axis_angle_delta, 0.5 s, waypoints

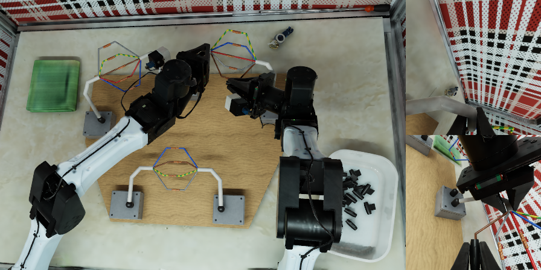R 477 -196 120, 49 84 -21, 69 -23 69, 10. L 555 -134 154, 86 -37 -35, 33 -11 94, 10. Camera 123 -238 942, 26 14 -95, 0 -99 -14

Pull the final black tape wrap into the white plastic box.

right position: -5.1 -4.1 1.6; rotation: -0.51 0.45 -0.74 10.6; gripper: 0.0
left gripper: 0.0
